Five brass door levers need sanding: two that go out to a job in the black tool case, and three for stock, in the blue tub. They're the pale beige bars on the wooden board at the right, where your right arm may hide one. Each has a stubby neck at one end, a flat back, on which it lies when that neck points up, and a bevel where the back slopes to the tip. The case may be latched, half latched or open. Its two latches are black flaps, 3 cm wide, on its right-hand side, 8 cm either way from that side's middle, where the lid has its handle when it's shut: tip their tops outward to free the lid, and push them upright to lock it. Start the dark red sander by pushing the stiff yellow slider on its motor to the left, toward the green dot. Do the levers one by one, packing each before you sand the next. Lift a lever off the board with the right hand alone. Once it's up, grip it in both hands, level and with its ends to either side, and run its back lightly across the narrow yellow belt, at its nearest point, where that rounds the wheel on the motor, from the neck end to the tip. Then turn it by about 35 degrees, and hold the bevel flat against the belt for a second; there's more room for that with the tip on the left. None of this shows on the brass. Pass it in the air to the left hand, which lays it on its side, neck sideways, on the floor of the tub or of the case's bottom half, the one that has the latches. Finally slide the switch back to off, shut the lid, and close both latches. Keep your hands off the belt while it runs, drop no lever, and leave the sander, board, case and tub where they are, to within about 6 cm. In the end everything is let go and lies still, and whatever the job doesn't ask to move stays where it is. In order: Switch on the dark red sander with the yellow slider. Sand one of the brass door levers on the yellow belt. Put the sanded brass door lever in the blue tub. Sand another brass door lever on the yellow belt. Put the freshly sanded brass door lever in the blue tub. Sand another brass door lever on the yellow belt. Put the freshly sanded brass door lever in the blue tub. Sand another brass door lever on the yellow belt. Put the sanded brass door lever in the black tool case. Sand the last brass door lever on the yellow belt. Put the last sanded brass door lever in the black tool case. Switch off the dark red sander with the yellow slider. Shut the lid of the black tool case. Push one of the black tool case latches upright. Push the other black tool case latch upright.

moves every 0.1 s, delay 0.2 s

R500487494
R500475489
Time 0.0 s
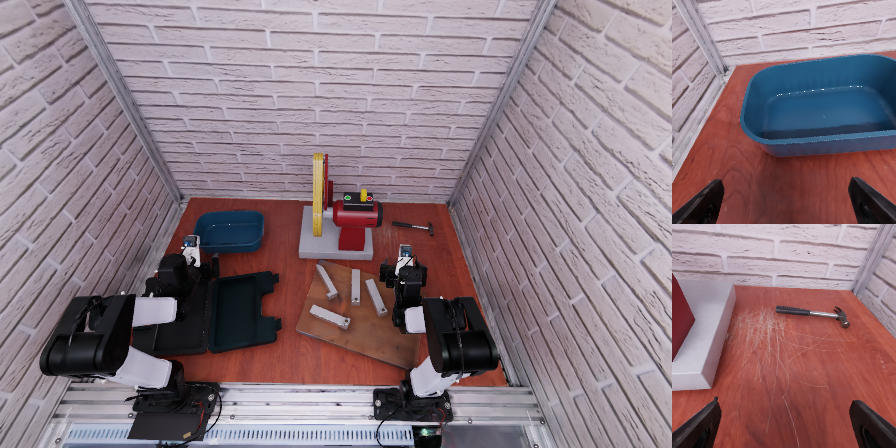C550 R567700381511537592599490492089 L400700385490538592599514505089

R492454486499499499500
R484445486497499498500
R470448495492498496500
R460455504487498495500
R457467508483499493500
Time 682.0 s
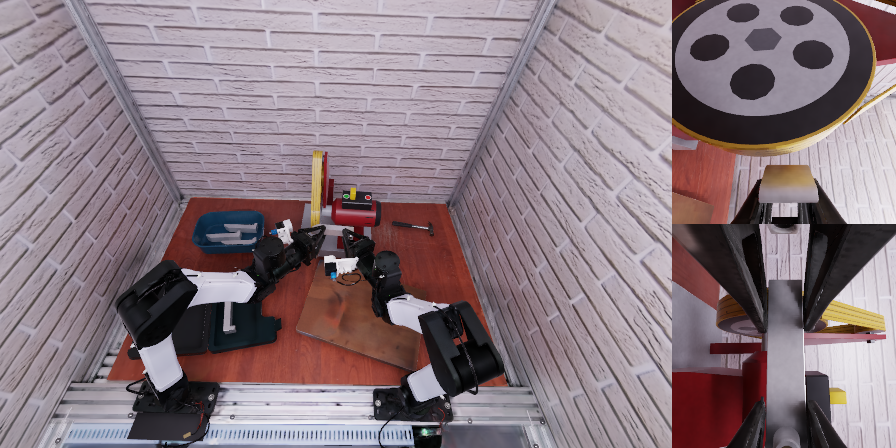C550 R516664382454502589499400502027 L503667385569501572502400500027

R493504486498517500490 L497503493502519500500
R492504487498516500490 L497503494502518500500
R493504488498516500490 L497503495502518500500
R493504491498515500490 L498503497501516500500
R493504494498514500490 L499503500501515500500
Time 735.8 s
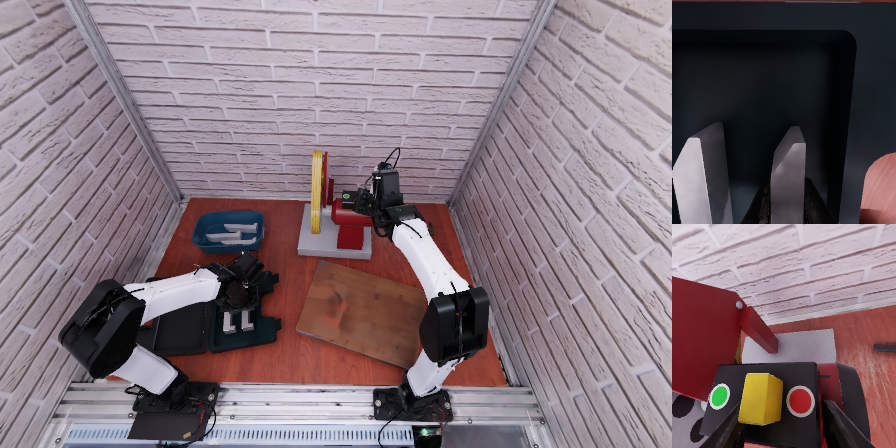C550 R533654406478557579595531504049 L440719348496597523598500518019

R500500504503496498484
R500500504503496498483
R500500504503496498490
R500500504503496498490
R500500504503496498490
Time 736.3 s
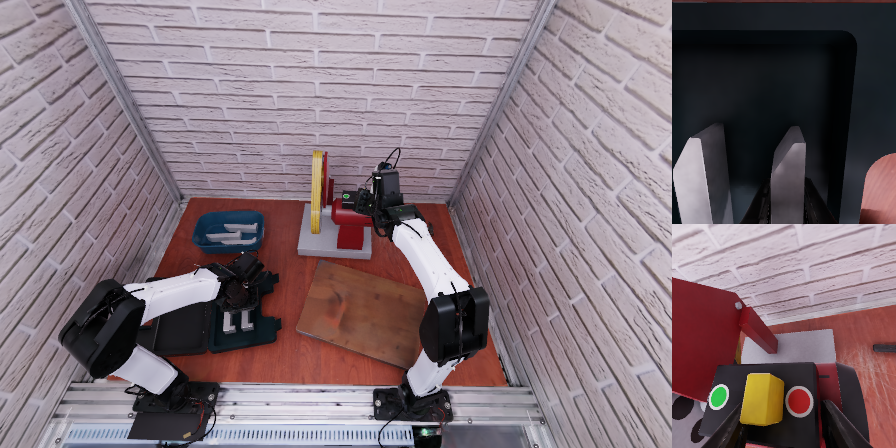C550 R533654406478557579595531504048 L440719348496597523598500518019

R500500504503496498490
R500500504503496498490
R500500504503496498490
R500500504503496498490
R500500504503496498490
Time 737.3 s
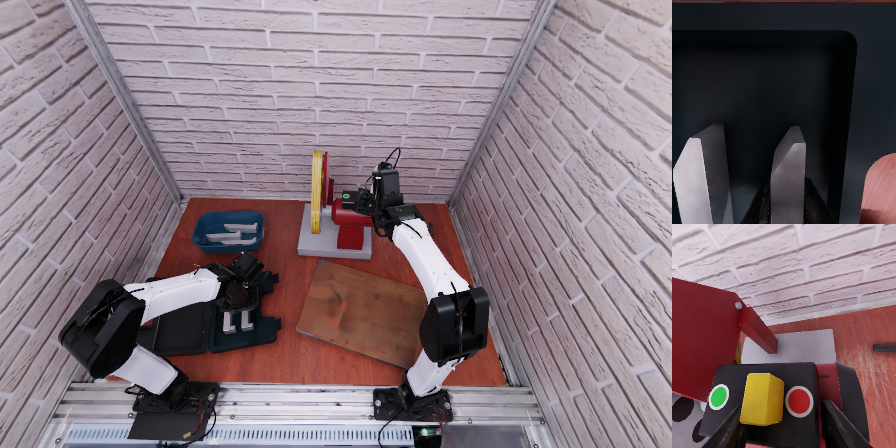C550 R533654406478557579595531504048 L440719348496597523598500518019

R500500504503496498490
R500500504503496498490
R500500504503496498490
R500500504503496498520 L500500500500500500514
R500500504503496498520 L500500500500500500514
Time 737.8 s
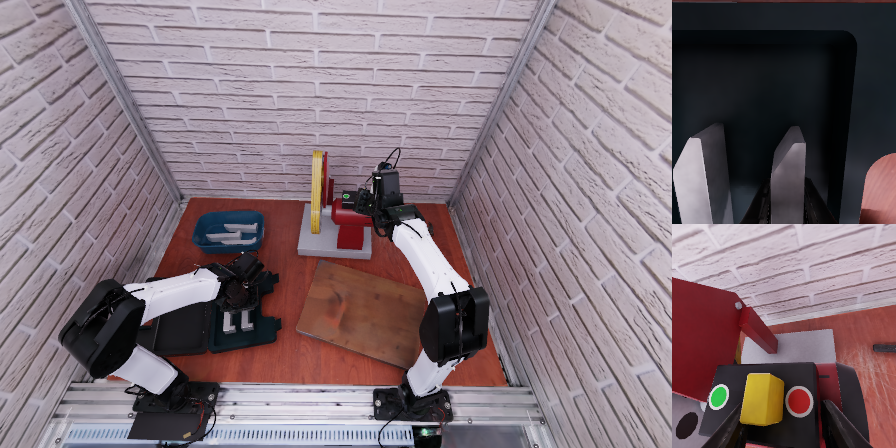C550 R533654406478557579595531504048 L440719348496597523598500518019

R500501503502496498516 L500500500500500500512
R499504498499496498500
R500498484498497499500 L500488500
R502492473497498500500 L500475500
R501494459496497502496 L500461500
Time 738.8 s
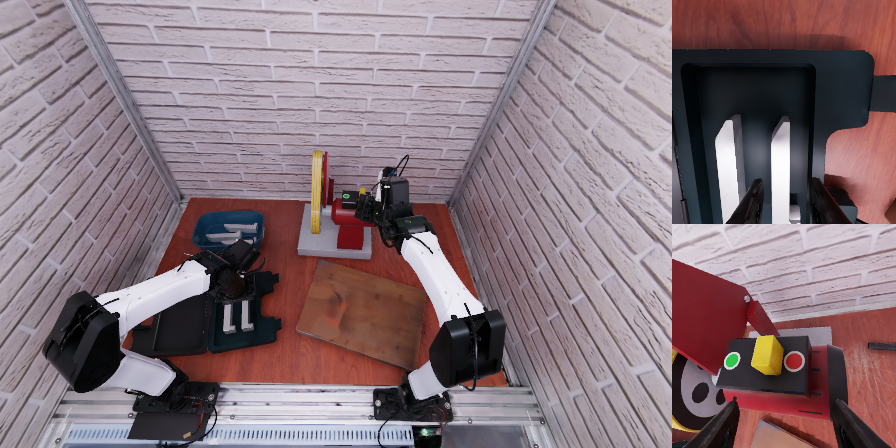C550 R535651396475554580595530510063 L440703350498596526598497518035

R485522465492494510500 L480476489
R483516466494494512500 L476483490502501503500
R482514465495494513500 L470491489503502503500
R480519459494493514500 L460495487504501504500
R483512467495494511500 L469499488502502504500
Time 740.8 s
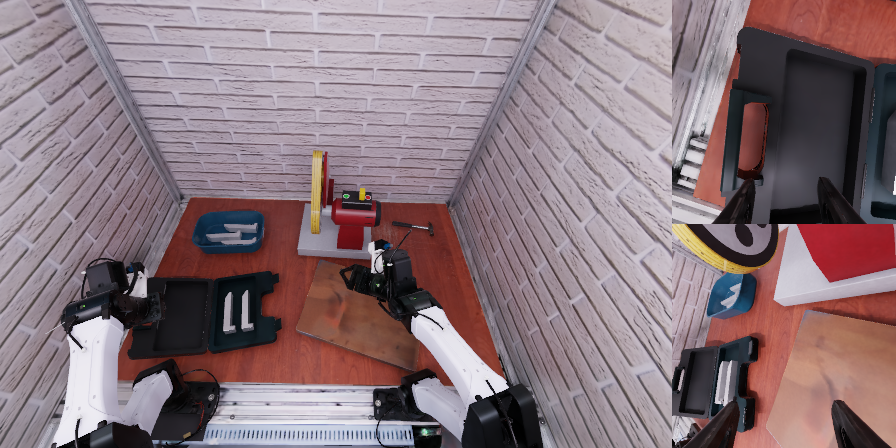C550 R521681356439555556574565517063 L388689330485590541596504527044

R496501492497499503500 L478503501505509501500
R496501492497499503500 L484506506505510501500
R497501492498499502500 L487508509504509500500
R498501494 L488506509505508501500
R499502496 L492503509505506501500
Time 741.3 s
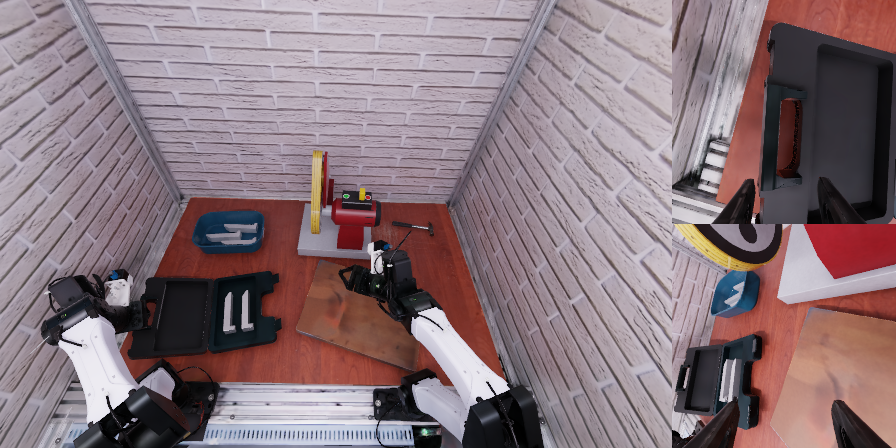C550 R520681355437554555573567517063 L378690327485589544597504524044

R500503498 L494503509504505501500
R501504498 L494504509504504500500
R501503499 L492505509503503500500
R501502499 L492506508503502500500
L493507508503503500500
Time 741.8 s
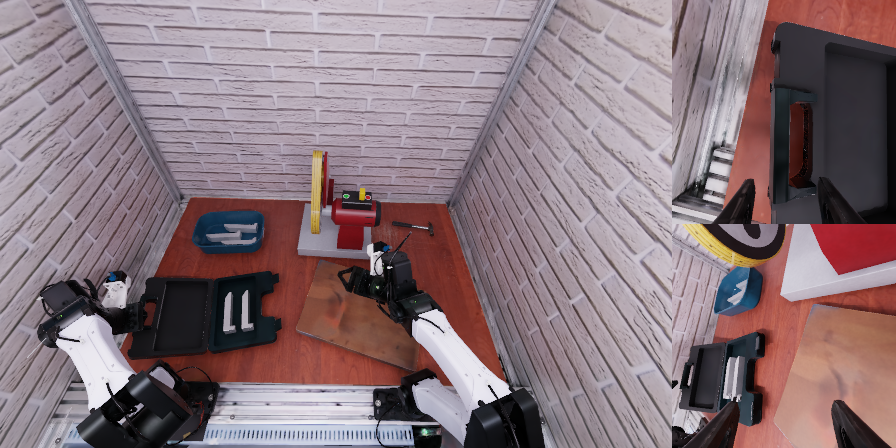C550 R519681353436554555572568517063 L375692327486588545598505521044

L494505507503502500500
L495502507503502500500
L497500508503502500500
L498500508503502499500
L498500507503502499500
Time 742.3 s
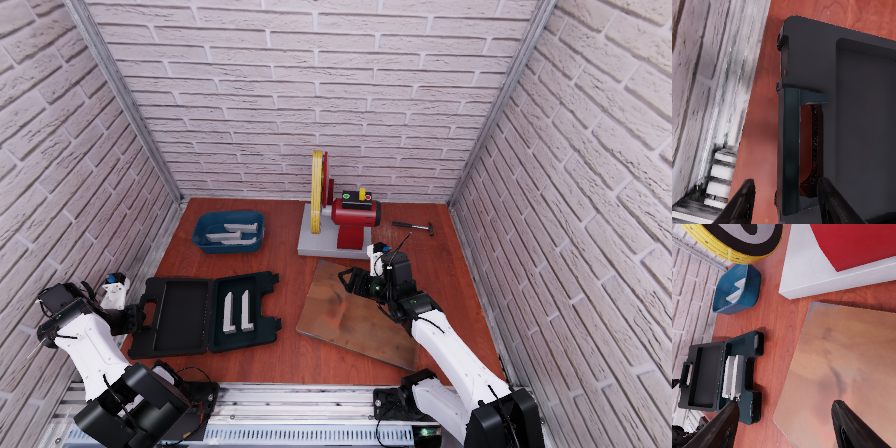C550 R519682353436555554572568516063 L374695327487589545598504520044

L499500507503502499500
L499499506503501500500
L499499504
L500500502
hold
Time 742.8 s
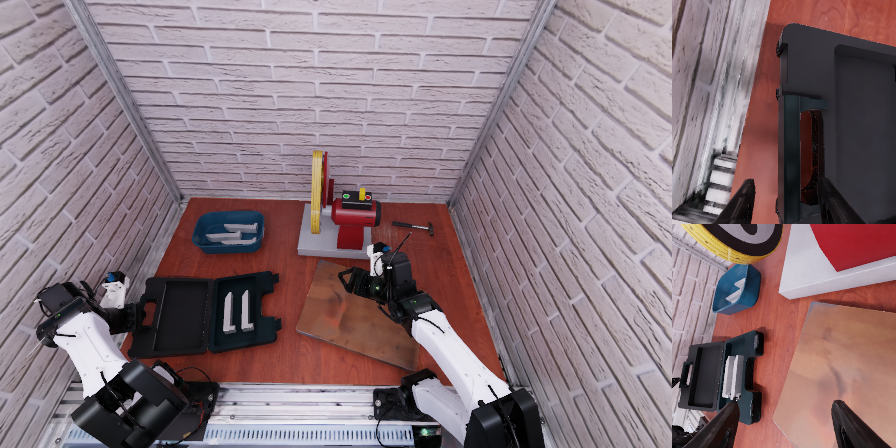C550 R519682353436555554572568516063 L373695329488588547598504519044

hold
hold
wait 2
L496506507501499502500
L491513514502498504500
L491518515501498503500
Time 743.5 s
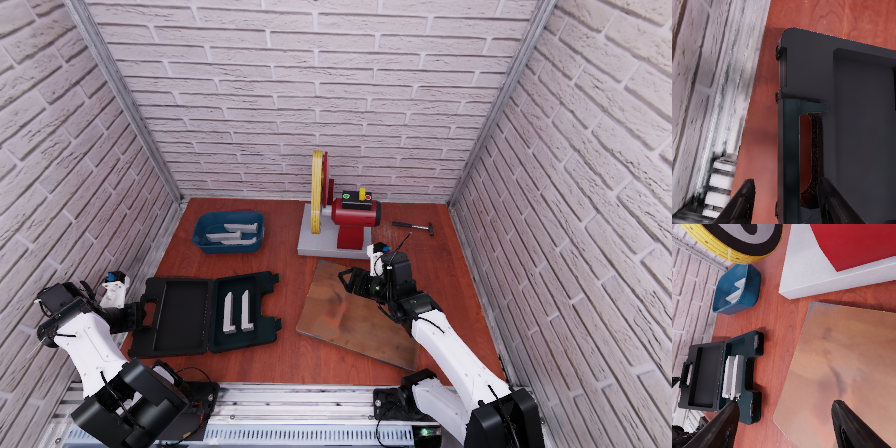C550 R519682353436555554572568516063 L373695329488587548598503519044

L491519514500498503500
L491516511500497502500
L493514509500497502500
L498510505499497501488
L502507503499497501488
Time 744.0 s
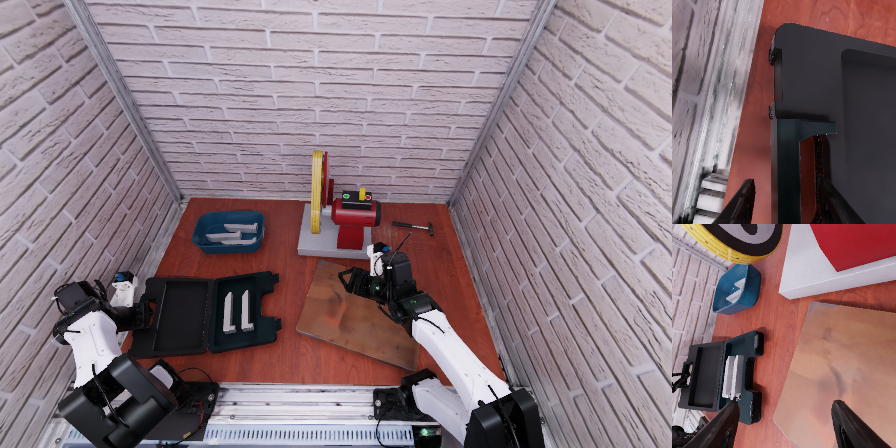C550 R519682353436555554572568516063 L373702333488587548598503518044

L506505500498497501494
L507505498498497500500
L509498497497497499500
L513493496496498497500
L516487495496499495500
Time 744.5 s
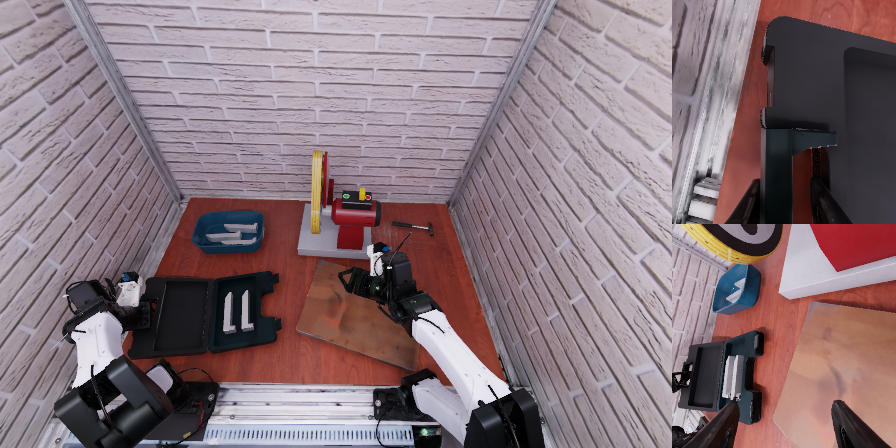C550 R519682353436555554572568516063 L374705335486587548598505519033

L517482495496498495500
L518475495496497495500
L521470495496496495500
L525465495496495495500
L527462495496495495500
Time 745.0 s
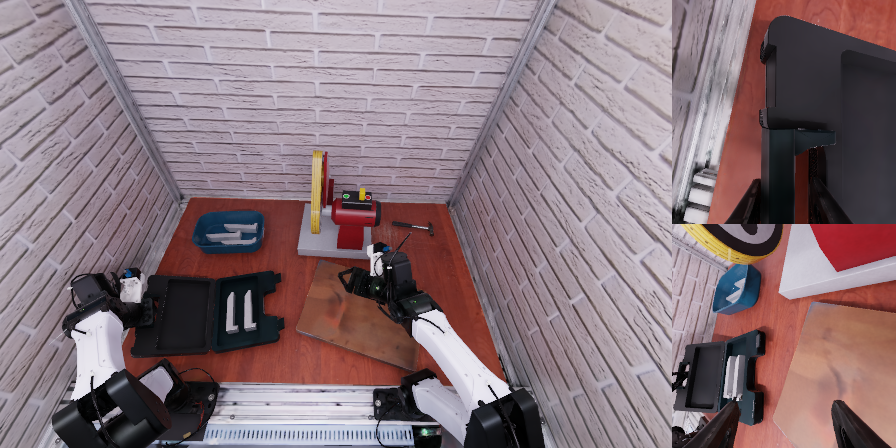C550 R519682353436555554572568516063 L377701335486588546598505520033

L530462496496494495500
L531464496496493495500
L533467498496492496500
L533469499497491497500
L534474501497490498500
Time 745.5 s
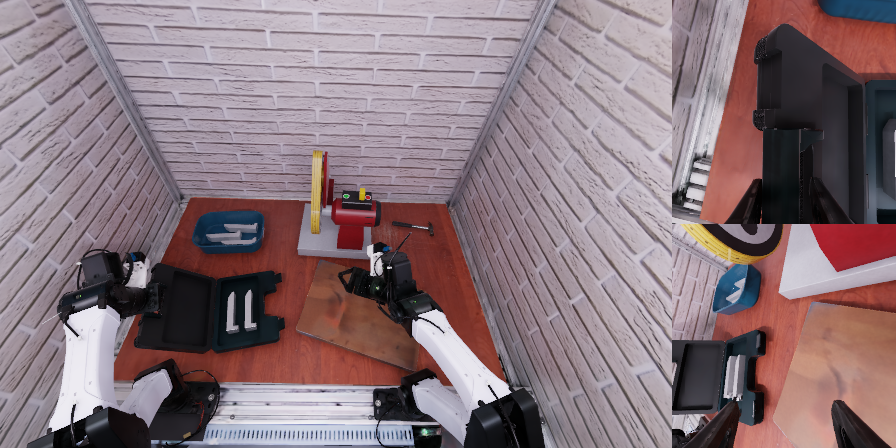C550 R519682353436555554572568516063 L388684337488588546598503520033

L533478502498489498500
L532484503498489501500
L532488504498489503500
L519492501498489504500
L518494503499489506500
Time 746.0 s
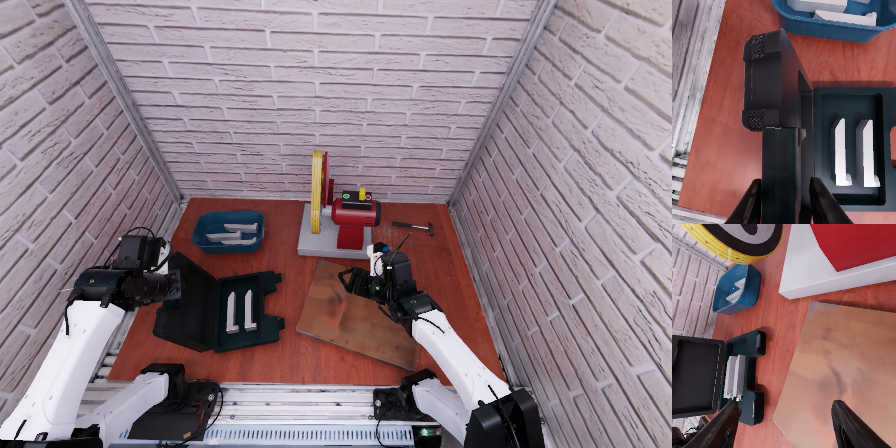C550 R519682353436555554572568516063 L406674340490588547598501519033

L519495505499490508500
L519492506501493508500
L521494507501494507500
L522497508500494508500
L519497508500496508500
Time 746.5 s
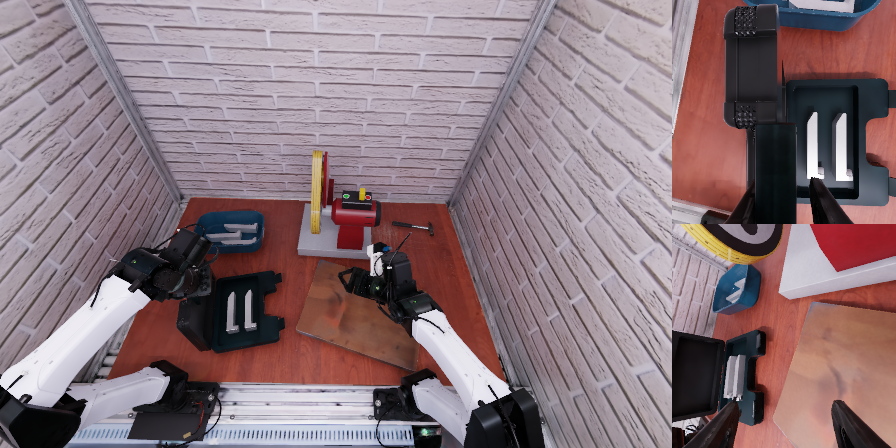C550 R519682353436555554572568516063 L419675342486590542598506519033

L523502508498496508500
L524505508496496509500
L518502508497496508500
L520507508495496509500
L520509508494495511500
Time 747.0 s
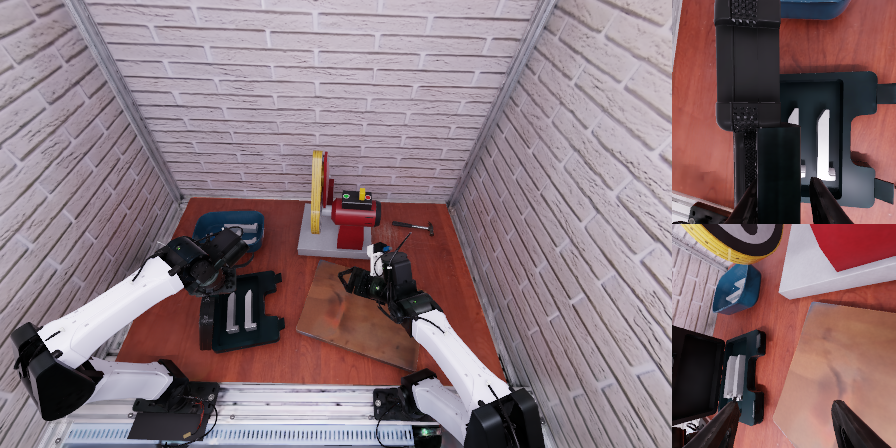C550 R519682353436555554572568516063 L432678345479591536597515518033

L515506507495496510500
L516512508494497511500
L515514508494496512500
L512510507495496511500
L513517506494497512500
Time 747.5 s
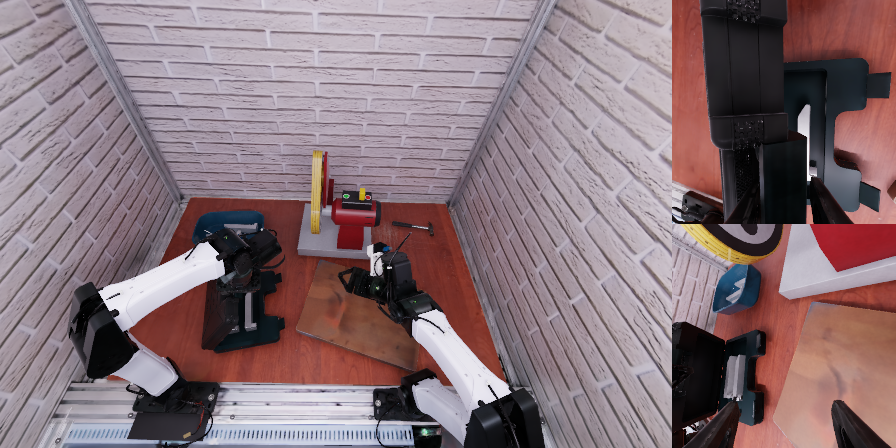C550 R519682353436555554572568516063 L442685347472592526595524518033

L512520505493496512500
L509516505494497511500
L508522504494497511500
L506525502493497512500
L504519502495497510500
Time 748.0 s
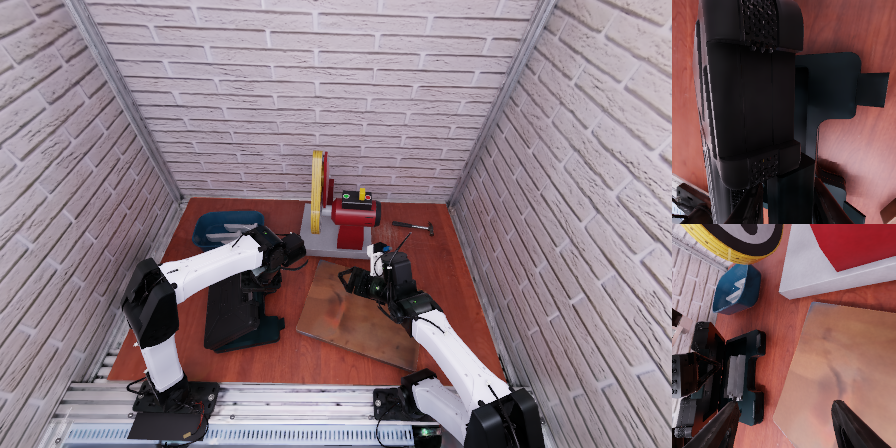C550 R519682353436555554572568516063 L450693351463591517592534518033

L502519501495498510500
L500516500496498509500
L498516500496498509500
L498517500495499509500
L497517500496499508500
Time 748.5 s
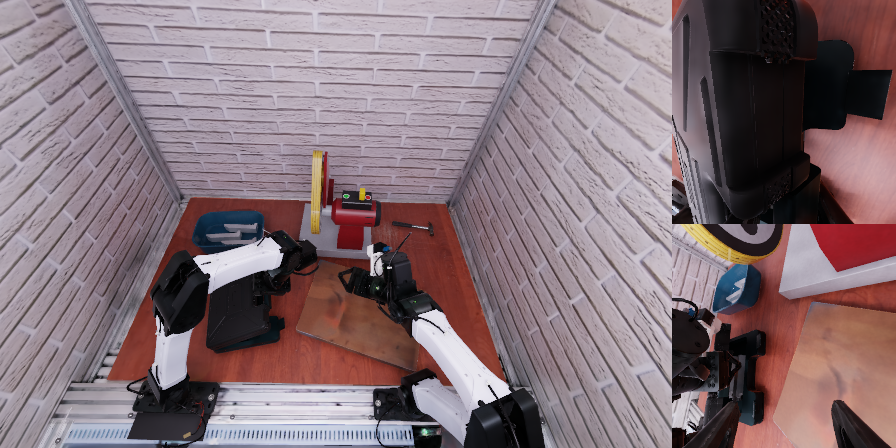C550 R519682353436555554572568516063 L454704352457590509589541518033

L497516500497499508500
L497517500497499508500
L497517500498499507500
L496516499498499507500
L495515499498500507500
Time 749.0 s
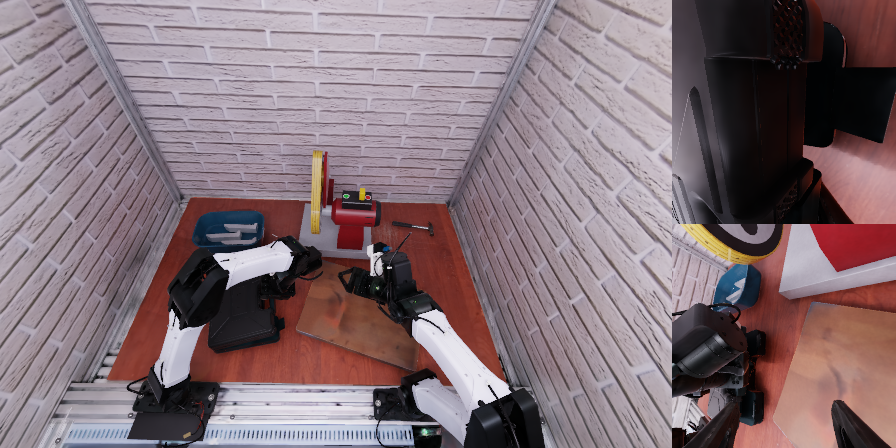C550 R519682353436555554572568516063 L456713352454589504588545517033

L494510498498500507509
L493505498498500507509
L493501498499500507505
L492499497499500507500
L491499497499500507500
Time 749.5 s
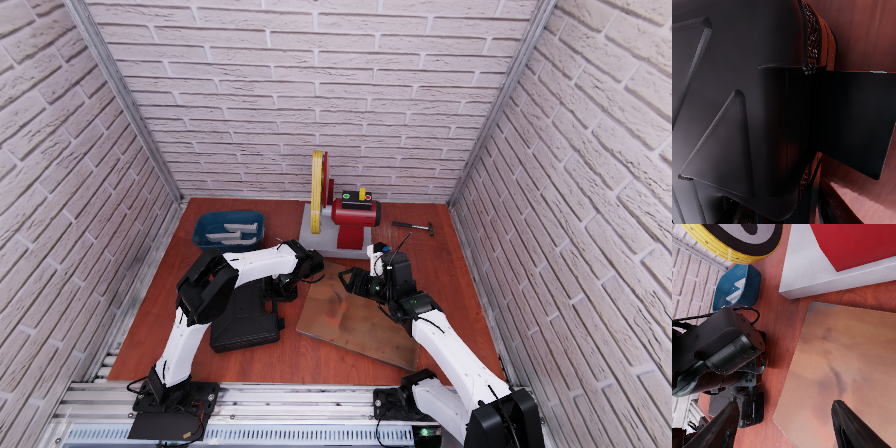C550 R519682353436555554572568516063 L457718353453588503587546517042

L492499497499500507500
L497491497499501503500
L502482498500501499500
L508474499501501495500
L513468500502501491500
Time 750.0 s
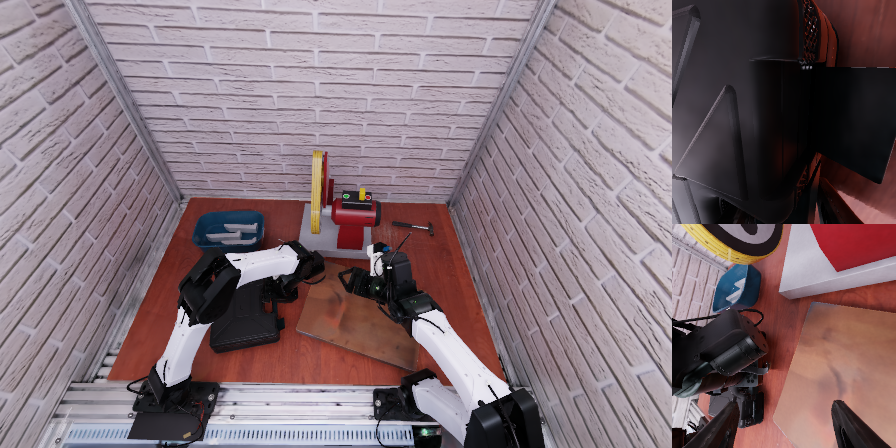C550 R519682353436555554572568516063 L457718352452588502586547517042

L516461500504501487500
L516456499504501484500
L513458498504501485500
L510464498503501486500
L507475498501501490500
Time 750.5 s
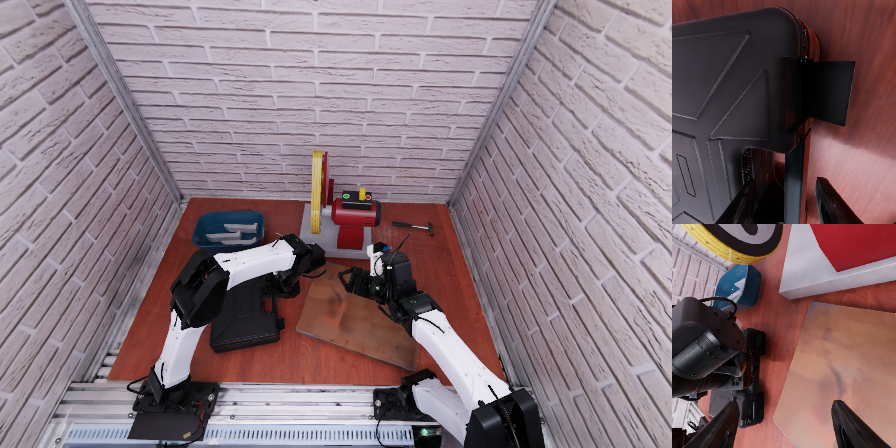C550 R519681353436555554572568516063 L460711352458591504590540518042

L505484499500501493500
L503488499500502495500
L503489500501502496500
L503489500501502496500
L503489501501502496500
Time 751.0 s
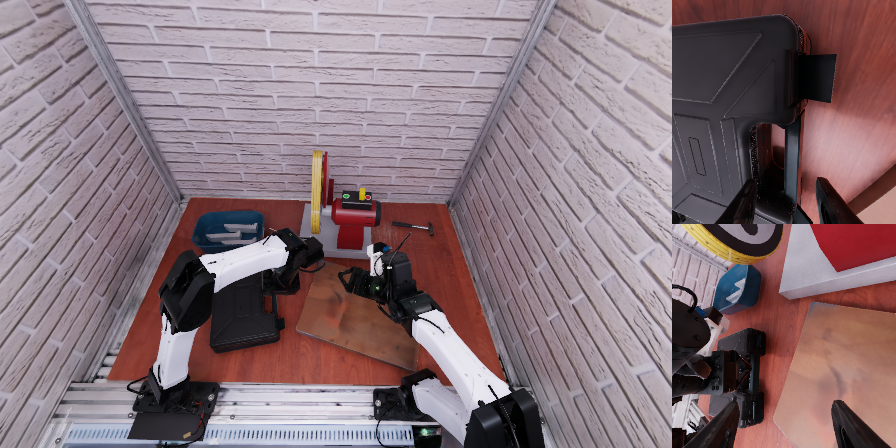C550 R519681353436555554572568516063 L463705352466594505593532519042

L502490501502501497500
L502492501502501498500
L501496501
hold
hold
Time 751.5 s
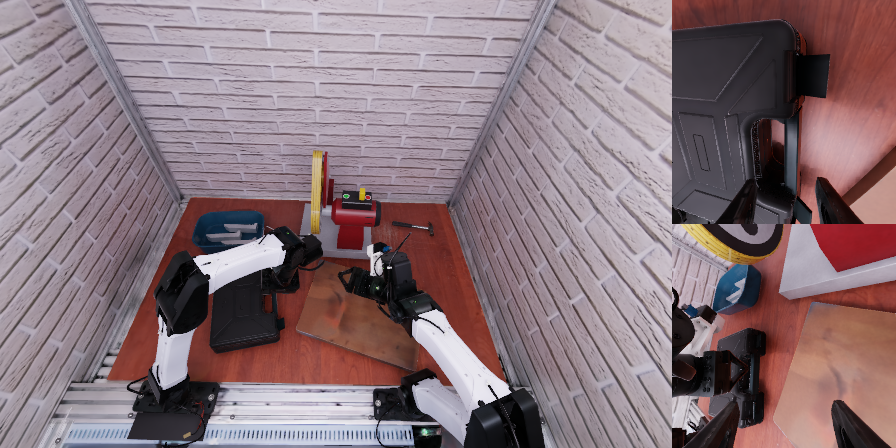C550 R519681353436555554572568516063 L463702352469595507594529518042

hold
L494499499501500496500
L488497497503500492500
R492503502 L479495494505500485500
R485506504 L473494494507499480500
R475510507 L473495496508500477500
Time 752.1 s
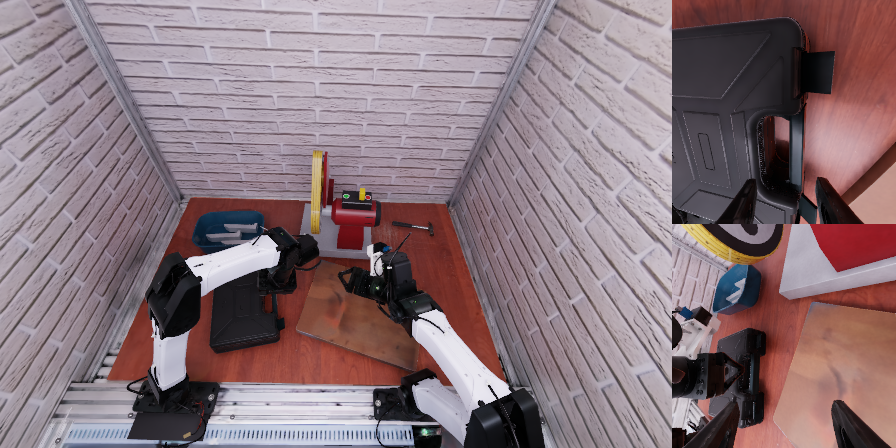C550 R519681353436555554572568517063 L461701350473596508595525517042

R469515510 L476496498509501475500
R465517513499503501500 L480498499509502474500
R463516516500504501500 L481499499509503475500
R473510515501505502500 L491500501507504481500
R472506516502505502500 L493501502507505481500
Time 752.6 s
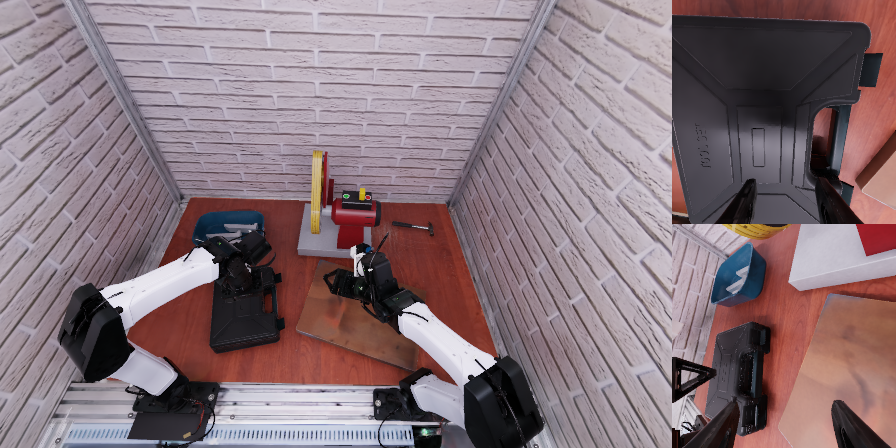C550 R508687354435556551572566519063 L445696345499599516597497523042

R469506517502505503500 L491502501507505480500
R472506514501504502500 L491505500505504484500
R471510513500504502500 L495510501505504487500
R469511514500504502500 L501517504505505488500
R473509512500504502500 L502520503503504491500
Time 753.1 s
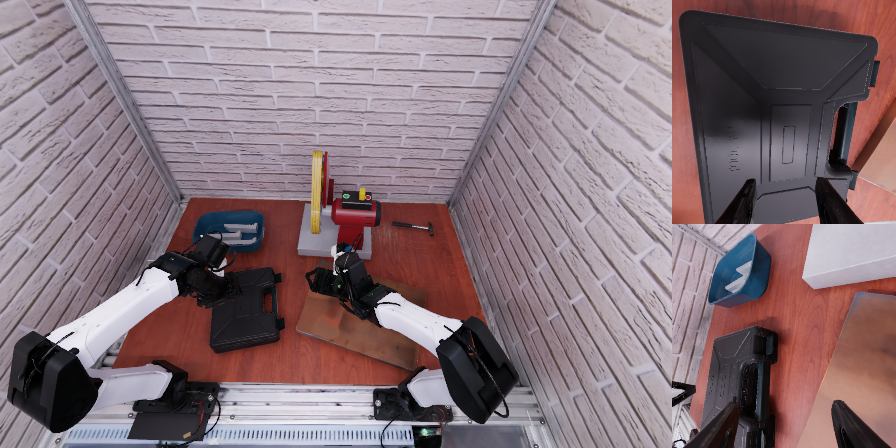C550 R496691358435556551573566519063 L437695343519595524594475522042

R470513512500504502500 L503519505503503494500
R469513512500504502500 L508518509504503495500
R473512511500503502500 L507516508504502496500
R472514510500503501500 L502519500499501498500
R472514511500504501500 L499519495496500500500
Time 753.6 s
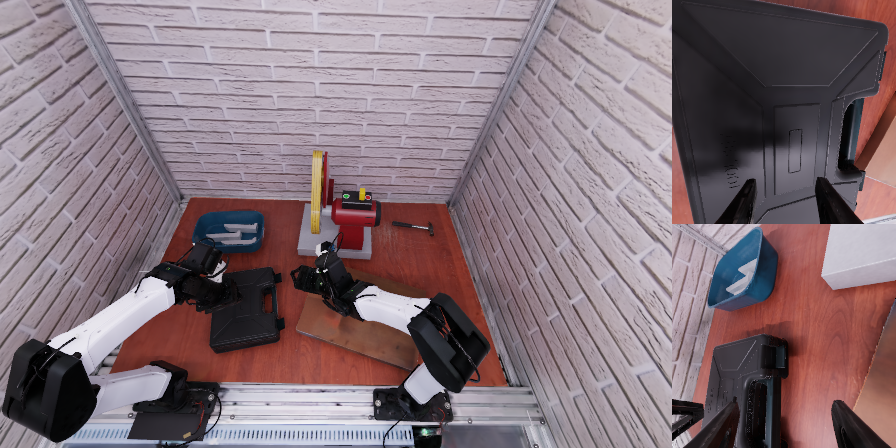C550 R483695362435556552573566519063 L436701342526593524593469519042

R476512509500503501500 L499516495496500500500
R478514509499503501500 L496520490493500502500
R483515509499503501500 L495522486491500503500
R485513508499503500500 L495522486492500503500
R486515506 L494521485491500503500
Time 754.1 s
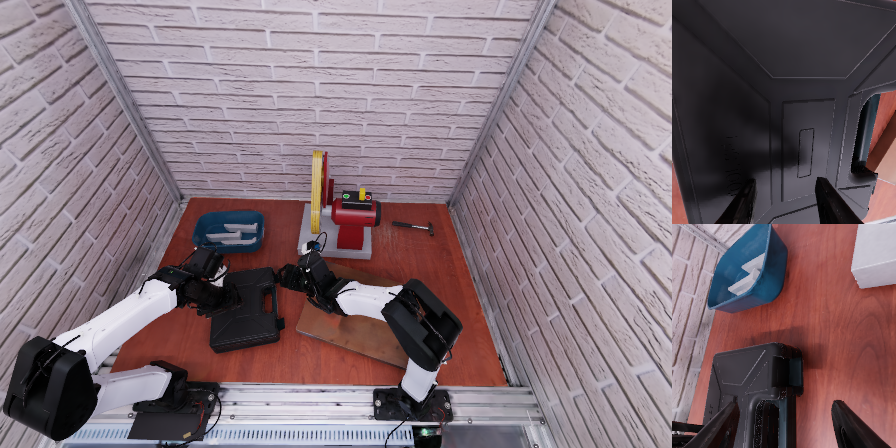C550 R474699366435555553572566520063 L436705340526594521593470520042

R489515506 L493524482490500503500
R489515507 L492526479489500504500
R491516505498502500500 L491528477488499504500
R494514502498502500500 L491528477488499504500
R495512501 L490530475486499505500
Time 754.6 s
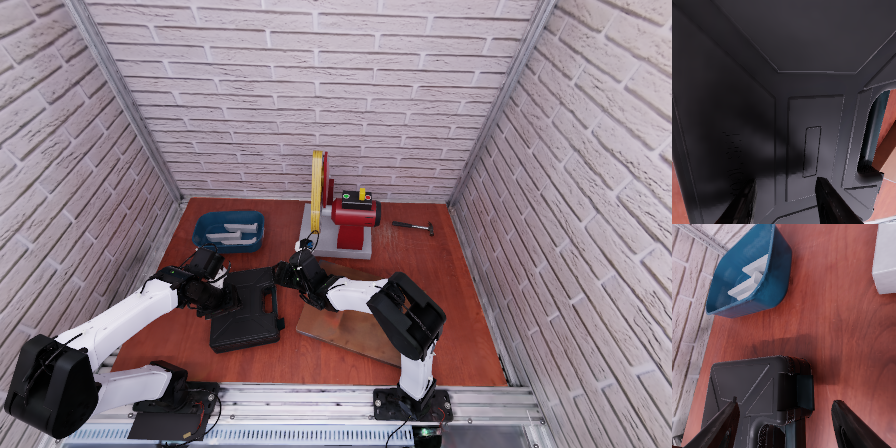C550 R469701369435554554572566520063 L436706340525595520594471520042

R495512502 L489532473485499505500
R494512503 L488534471484499506500
R494514502 L488535469483499506500
R495514501 L487535469483499506500
R497513499 L488534469484499506500
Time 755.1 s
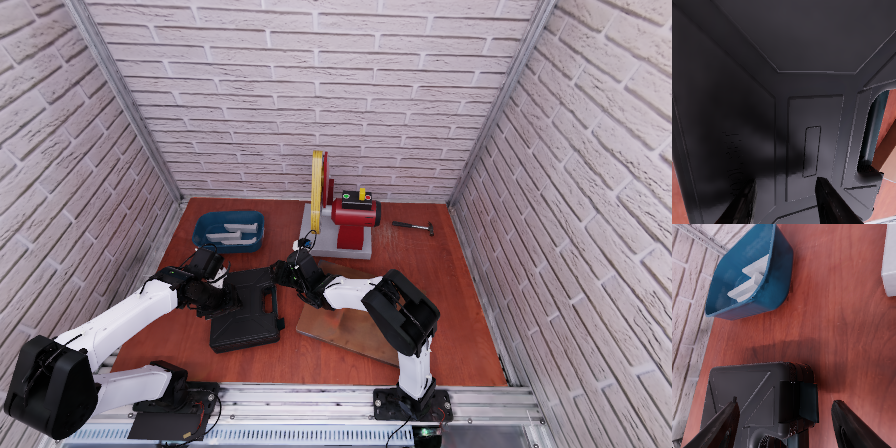C550 R467702371435554554572567520063 L436706340526595520593470520042

R498512499 L488534469484499506500
R498511498 L487534469484499506500
R499511498 L487534469484499506500
R499511498 L487534469483499507500
R499510499 L488534469483499507500
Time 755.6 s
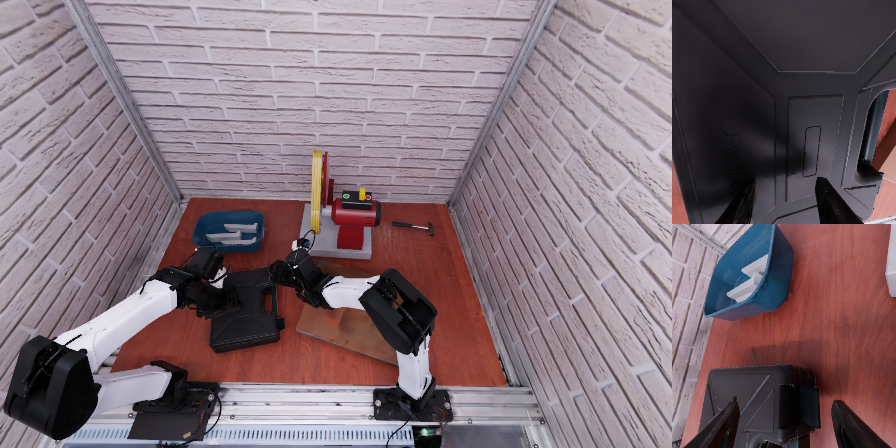C550 R466703372435554554572567519063 L436706340526594520593470520042

R500507499 L488534469483499507500
R500503500 L487534469483499507500
L487534469483499507500
L488534469483499507500
L487534469483499507500
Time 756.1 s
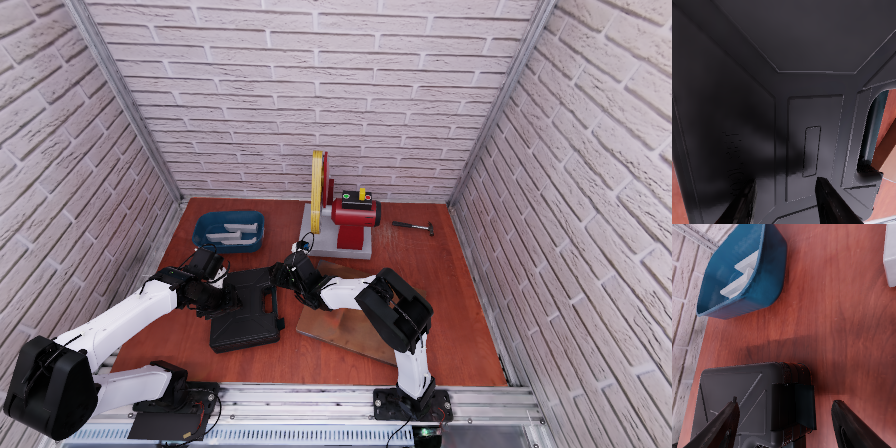C550 R466705371436555554572567517063 L436706340526594520593470520042

L487534469483499507500
R497507499 L488534469483499507500
R494514498 L488534469483499507500
R493518497 L487534469483499507500
R494519497499500499500 L487534469483499507500
R498514498499500499500 L488534469483499507500
R501512499499501498500 L487534469483499507500
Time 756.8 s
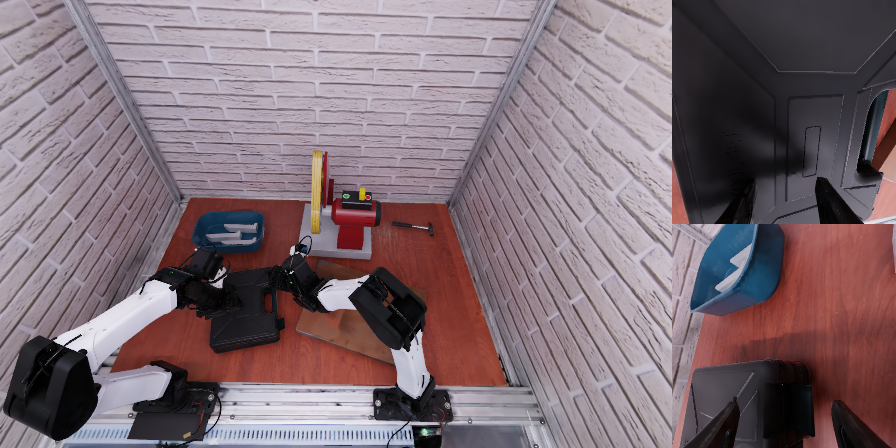C550 R464710370437556553573566517063 L436706340526594520593470520042

R503512498498501498500 L487534469483499507500
R505514497498501497500 L488534469483499507500
R506518496497500496500 L488534469483499507500
R507522495496500495500 L487534469483499507500
R510525492495500491490 L487534469483499507500
